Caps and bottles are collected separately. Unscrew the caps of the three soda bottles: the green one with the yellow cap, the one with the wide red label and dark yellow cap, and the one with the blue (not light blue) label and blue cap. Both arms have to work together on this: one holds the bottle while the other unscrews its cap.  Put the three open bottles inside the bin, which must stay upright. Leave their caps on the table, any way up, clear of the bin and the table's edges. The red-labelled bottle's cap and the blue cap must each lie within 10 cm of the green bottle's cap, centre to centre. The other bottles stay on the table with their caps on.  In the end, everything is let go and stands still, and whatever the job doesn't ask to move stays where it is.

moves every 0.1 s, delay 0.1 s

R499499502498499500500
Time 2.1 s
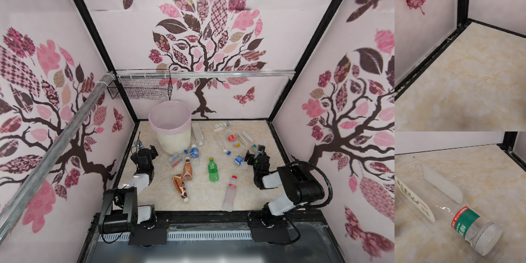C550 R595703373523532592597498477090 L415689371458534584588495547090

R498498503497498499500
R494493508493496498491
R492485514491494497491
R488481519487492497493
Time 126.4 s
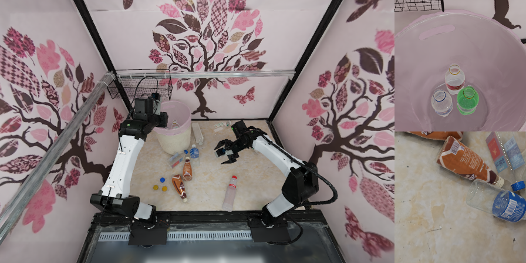C550 R529676350433575497462469587080 L457627381515556582599498483040

L501502500
L500502500
L500502500
hold
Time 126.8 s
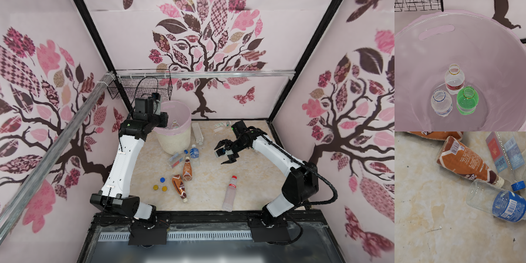C550 R529676350433575497462469587080 L457627381516556582598498483040

hold
hold
hold
hold
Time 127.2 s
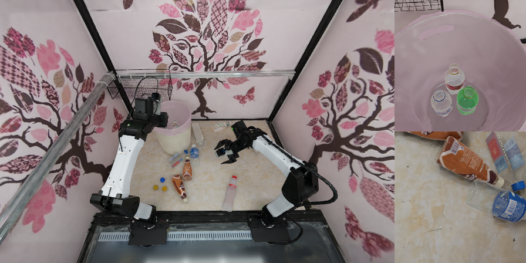C550 R529676350433575497462469587080 L457627381516556582598498483040

hold
hold
hold
hold
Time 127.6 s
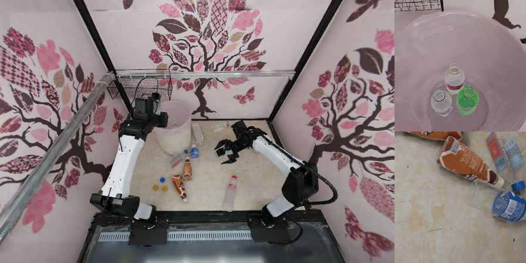C550 R529676350433575497462469587080 L457627381516556582598498483040

done
